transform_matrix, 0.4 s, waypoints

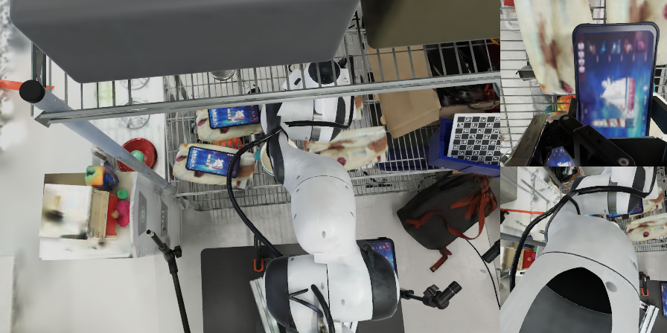R 696 -8 170, 0 -5 -100, -99 -10 0, 79. Camera 339 165 1311, 19 0 -98, -1 -100 0
matrix: 0.102 -0.995 0.001 0.696 -0.994 -0.102 -0.051 -0.008 0.051 0.004 -0.999 0.170; gripper: 0.079

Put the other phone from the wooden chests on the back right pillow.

matrix: 0.191 -0.982 0.001 0.773 -0.981 -0.191 -0.029 -0.073 0.029 0.005 -1.000 0.098; gripper: 0.039
